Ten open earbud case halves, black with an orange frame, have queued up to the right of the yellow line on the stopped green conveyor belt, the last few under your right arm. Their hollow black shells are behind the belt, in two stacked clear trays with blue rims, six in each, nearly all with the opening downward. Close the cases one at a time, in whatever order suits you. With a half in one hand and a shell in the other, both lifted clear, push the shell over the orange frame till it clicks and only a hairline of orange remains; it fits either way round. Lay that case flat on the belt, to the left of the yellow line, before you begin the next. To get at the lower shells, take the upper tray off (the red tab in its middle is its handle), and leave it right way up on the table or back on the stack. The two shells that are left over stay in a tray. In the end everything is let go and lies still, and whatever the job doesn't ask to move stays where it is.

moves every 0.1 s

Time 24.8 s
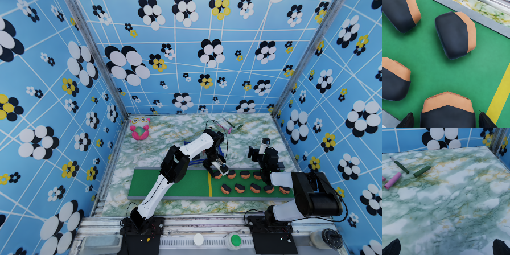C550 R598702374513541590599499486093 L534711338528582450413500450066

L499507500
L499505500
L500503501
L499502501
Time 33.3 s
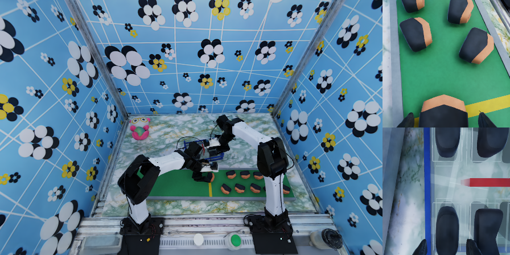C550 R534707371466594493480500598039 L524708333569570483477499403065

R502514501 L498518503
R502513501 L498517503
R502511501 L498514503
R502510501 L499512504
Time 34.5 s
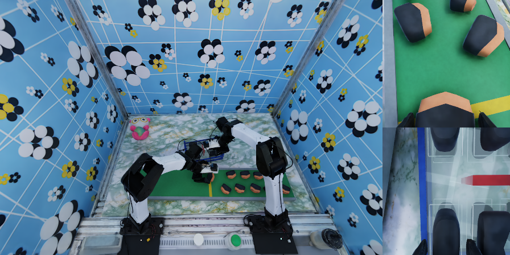C550 R534710371467594493482500598039 L523712333568572483478498402065

hold
hold
hold
hold
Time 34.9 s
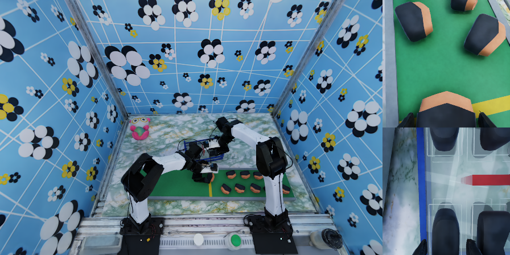C550 R534711371468594494482500598039 L523712333568572484478498402065

R501500499500500500473 L500500500500500500472
R501500499500500500473 L500500500500500500472
R500499500500500500486 L500500500500500500485
R500498501500500500489 L500500500500500500486
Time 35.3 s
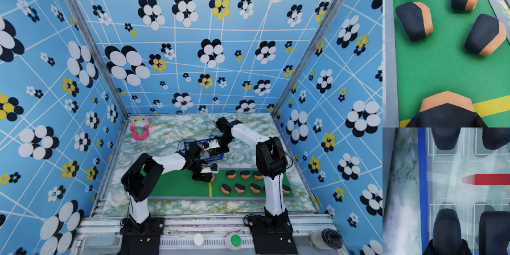C550 R534711371468594493482501598024 L523712333568572484479498402052

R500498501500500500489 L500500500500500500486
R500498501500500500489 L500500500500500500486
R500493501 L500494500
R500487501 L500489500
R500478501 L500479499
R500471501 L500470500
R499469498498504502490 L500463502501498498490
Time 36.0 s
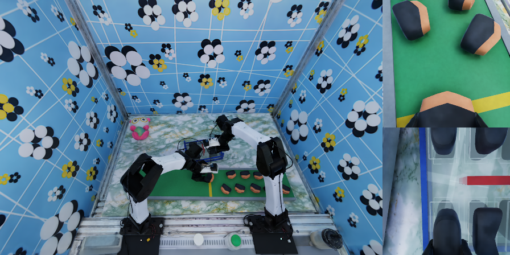C550 R534706372468594493482501598024 L522710333567573483479496402052

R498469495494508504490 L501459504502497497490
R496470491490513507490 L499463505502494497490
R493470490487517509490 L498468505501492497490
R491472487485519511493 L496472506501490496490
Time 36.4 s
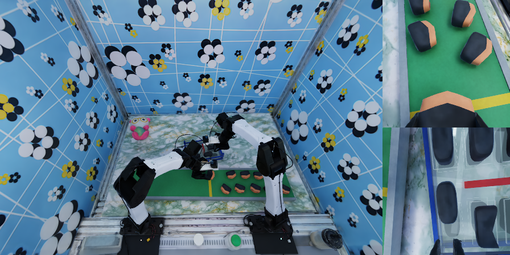C550 R533701370464593489492509599012 L522702333569571487483498402052

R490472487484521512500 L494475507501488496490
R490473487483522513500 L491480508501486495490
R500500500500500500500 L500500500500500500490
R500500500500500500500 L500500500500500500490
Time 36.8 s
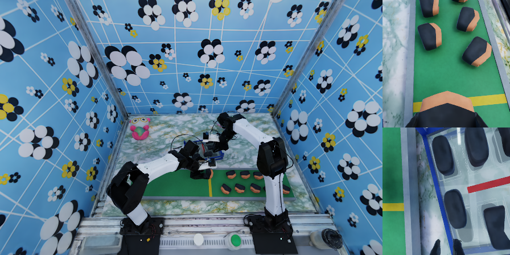C550 R531700368458590484505520598012 L520700333570570491490497401052

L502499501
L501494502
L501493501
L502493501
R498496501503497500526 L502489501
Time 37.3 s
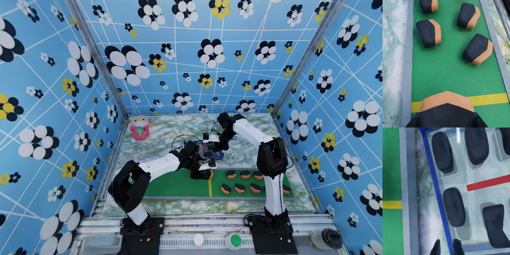C550 R532700368459590484505519598018 L520701333570571491490497401052

R495494502507494500526 L502484501502500498490
R491495503511489498514 L502480502503500498490
R487496503513486498500 L502476503504500497490
R489495503511487498500 L503478504504500497490
